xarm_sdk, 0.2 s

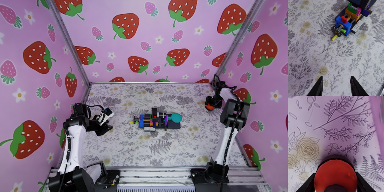R 478 -466 28, 19 -8 -98, -36 -93 1, 62. L 240 268 183, 41 -53 -74, -79 -61 0, 44. Camera -123 66 883, 64 0 -77, -1 -100 0
right.set_servo_cartesian([477.8, -466.0, 28.4, 179.3, -12.0, -20.8])
right.set_gripper_position(572)
left.set_servo_cartesian([239.5, 268.5, 183.0, -179.6, -42.2, -52.6])
left.set_gripper_position(408)

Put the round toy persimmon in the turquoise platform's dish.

right.set_servo_cartesian([478.0, -466.1, 32.5, 179.4, -12.0, -20.8])
right.set_gripper_position(196)
left.set_servo_cartesian([239.7, 268.3, 183.0, -179.7, -42.3, -52.6])
left.set_gripper_position(412)
